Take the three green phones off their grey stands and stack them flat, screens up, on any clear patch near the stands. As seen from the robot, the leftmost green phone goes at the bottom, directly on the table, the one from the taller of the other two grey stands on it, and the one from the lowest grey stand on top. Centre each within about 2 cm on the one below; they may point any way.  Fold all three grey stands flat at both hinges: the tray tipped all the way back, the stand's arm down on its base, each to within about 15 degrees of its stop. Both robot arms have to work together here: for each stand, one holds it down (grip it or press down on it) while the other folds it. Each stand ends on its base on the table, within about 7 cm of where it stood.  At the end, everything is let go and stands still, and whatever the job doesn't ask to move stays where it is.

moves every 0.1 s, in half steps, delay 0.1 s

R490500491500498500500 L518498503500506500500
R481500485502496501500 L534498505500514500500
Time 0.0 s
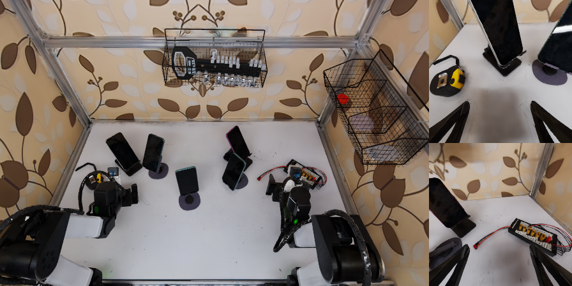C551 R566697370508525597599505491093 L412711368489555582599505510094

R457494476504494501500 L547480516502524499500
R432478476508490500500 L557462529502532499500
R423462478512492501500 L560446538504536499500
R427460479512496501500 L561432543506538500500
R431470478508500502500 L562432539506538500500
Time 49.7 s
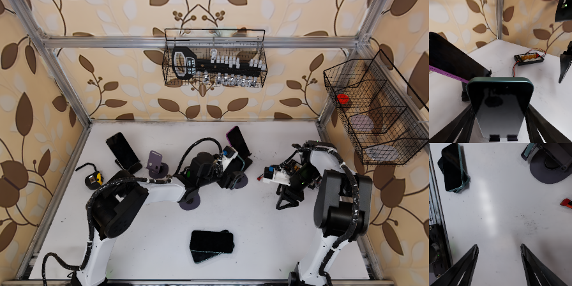C551 R557704349453587484523530593065 L521696382575539554559499419071

L501480502500500500488
L505464505500500500488
L506448508
L506432508
L500426494502502501490
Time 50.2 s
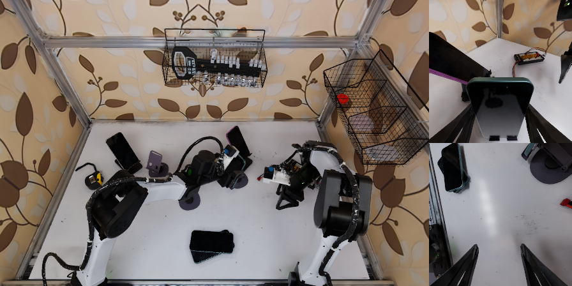C551 R557704349453587484523530593065 L522696382574541553559499419071

L491420479501504504490
L478426449496510514490
L469426430494514521490
L474436440497512518490
L474464425493516525490
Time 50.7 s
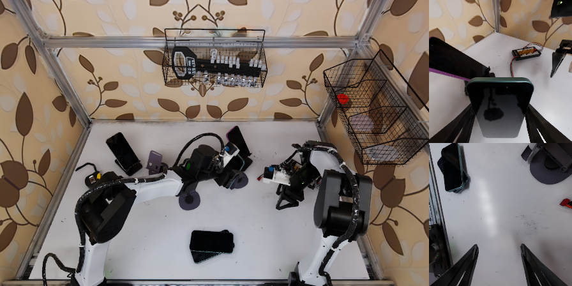C551 R557704349453587484523530593065 L519690378572550549556501417071

L471494414487520534490
L471500428487516528490
L468498424486516529490
L467492421488518532490
L473482435492514523490
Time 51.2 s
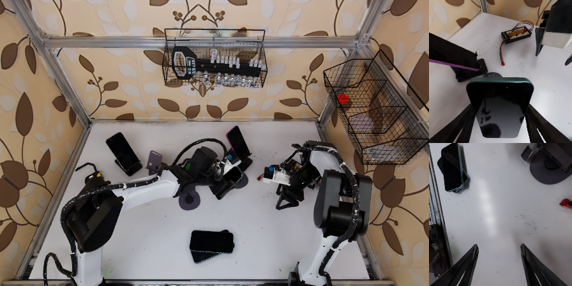C551 R557704349453587484523530593065 L515693367566565538548503412071

L473482429491516527490
L470484426491518529490
L474478442492514523490
L468484432491516527490
L461490426490516532490
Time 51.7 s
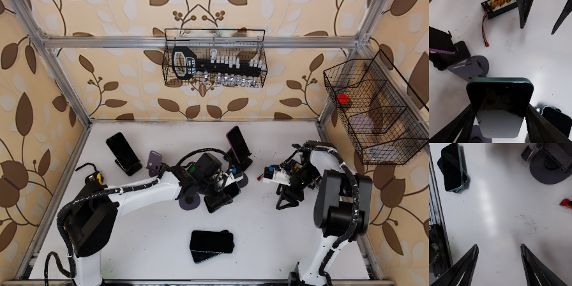C551 R557704349453587484523530593065 L512698354554581523536502407071

L467484438492512525490
L462488430490514530490
L455492426489516536490
L450496415485518542490
L446506405484520547490
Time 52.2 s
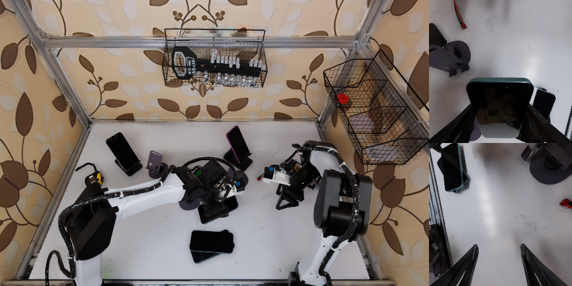C551 R557704349453587484523530593065 L508700342542590511525500403071

L440518404481520551490
L438526414481518551490
L440530429482514547490
L441530439485510544490
L448524447488508538490
